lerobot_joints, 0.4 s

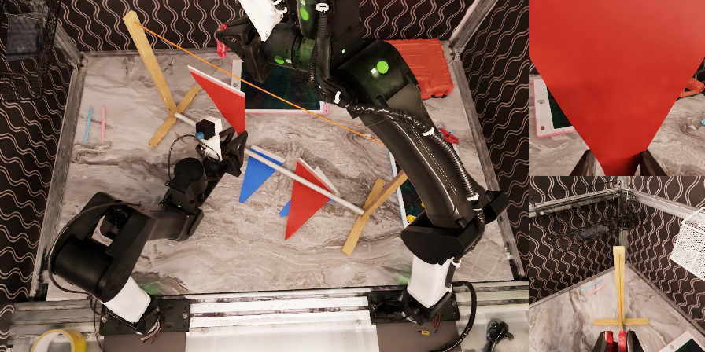R joints 38 114 137 -40 -20 -4, 403 75 439, 51 81 -28, 84 -54 -4, 15. L joints -29 102 29 68 4 -17, 388 82 139, 84 -53 -9, -49 -82 29, 34. Camera -7 29 866, 37 -1 -93, -4 -100 -1
{"right_j1.pos": 37.9, "right_j2.pos": 113.9, "right_j3.pos": 137.3, "right_j4.pos": -40.4, "right_j5.pos": -19.5, "right_j6.pos": -4.0, "right_grip.pos": 16, "left_j1.pos": -28.9, "left_j2.pos": 101.9, "left_j3.pos": 29.4, "left_j4.pos": 67.8, "left_j5.pos": 3.9, "left_j6.pos": -16.8, "left_grip.pos": 37}

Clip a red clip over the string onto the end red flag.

{"right_j1.pos": 39.2, "right_j2.pos": 118.8, "right_j3.pos": 138.1, "right_j4.pos": -33.3, "right_j5.pos": -18.6, "right_j6.pos": -4.4, "right_grip.pos": 0, "left_j1.pos": -28.6, "left_j2.pos": 101.8, "left_j3.pos": 31.6, "left_j4.pos": 72.6, "left_j5.pos": 4.1, "left_j6.pos": -16.0, "left_grip.pos": 17}
